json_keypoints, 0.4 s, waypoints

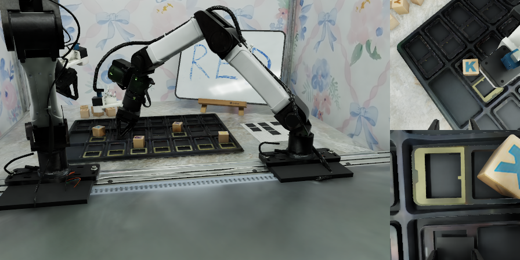R 262 166 22, 1 39 -92, 100 -4 0, 30. L 247 298 155, 54 -29 -79, -62 -77 -15, 27. Camera -756 90 373, 93 -15 -32, -16 -99 0
{"right": {"points": [259.9, 119.3, 132.4, 236.8, 166.8, 21.9, 286.5, 165.0, 21.9]}, "left": {"points": [182.3, 332.6, 249.9, 232.9, 280.5, 151.5, 261.9, 316.1, 158.6]}}

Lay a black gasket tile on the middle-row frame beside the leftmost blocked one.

{"right": {"points": [257.2, 122.7, 133.7, 235.2, 172.4, 24.6, 279.0, 171.6, 24.1]}, "left": {"points": [182.4, 332.6, 249.6, 232.8, 280.4, 151.2, 262.1, 316.3, 158.3]}}
